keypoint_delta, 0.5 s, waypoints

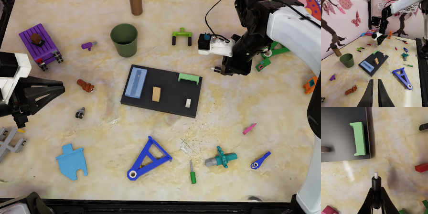R 181 651 407, -27 96 5, 27 3 96, 15. L -217 476 255, 85 30 44, 45 0 -89, 9. Camera 712, -1 91 41, 100 1 0

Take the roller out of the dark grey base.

R559535461503499546504496513 L500499501498502501503502494
